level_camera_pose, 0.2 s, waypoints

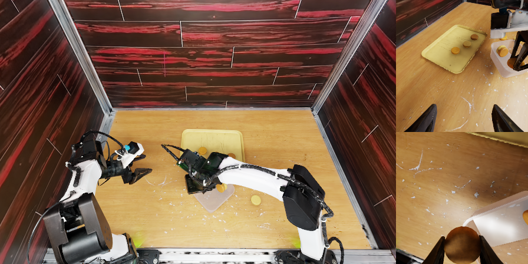R -20 787 352, -24 96 17, 95 19 25, 40. L -207 712 414, 77 48 43, 48 1 -88, 64. Camera 885, -1 78 62, 100 1 0
R495697338476596517595519525040 L448678354577548543548501412064

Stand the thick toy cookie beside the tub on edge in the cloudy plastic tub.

R505689344445583508581550531031 L465680352577548543550499413064
